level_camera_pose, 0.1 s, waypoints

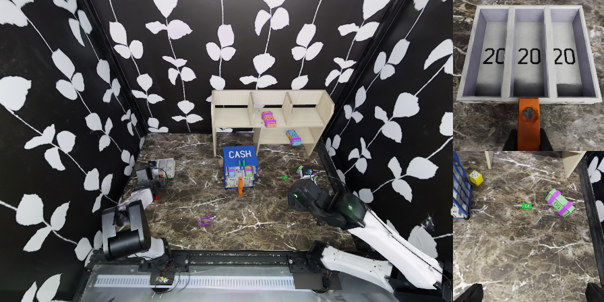R 295 637 319, 13 73 67, 99 -17 -1, 93. L -335 827 480, -8 74 67, 99 0 12, 16. Camera 883, 1 77 64, 100 -1 0
R574659330513573567599483499093 L416707370492574567599500512016

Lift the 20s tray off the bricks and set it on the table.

R574659330513573567599484498093 L419699371486573567598499521000
